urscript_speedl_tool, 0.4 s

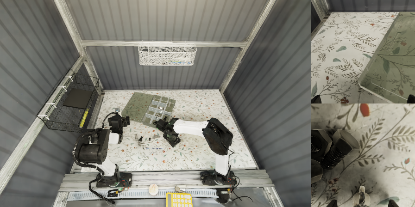R 116 860 359, 11 99 8, 63 -1 -78, 55. L -265 797 523, -20 42 89, 98 9 18, 94. Camera 877, 0 77 64, 100 0 0

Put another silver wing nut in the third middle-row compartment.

speedl(in_tool([-0.001, 0.000, -0.001, 0.01, 0.01, 0.02]), a=5) # right
rq_move(213) # right
speedl(in_tool([0.000, 0.000, 0.000, 0.00, 0.00, 0.00]), a=5) # left
rq_move(0) # left
